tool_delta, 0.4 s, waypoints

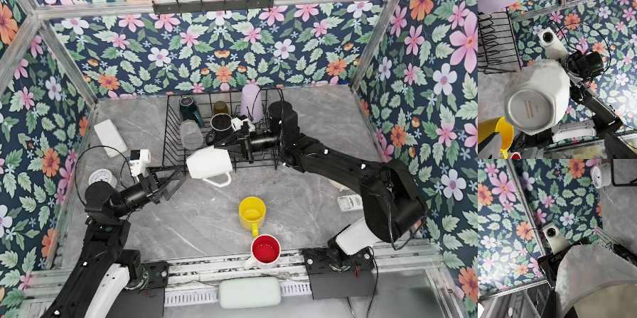R -65 609 422, -99 12 -9, 14 96 -25, 7. L -171 631 349, 86 -3 51, 10 -97 -23, 89. Camera 885, -1 85 53, 100 2 0

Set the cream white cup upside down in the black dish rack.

R496477491510492500493 L503507499498502502501
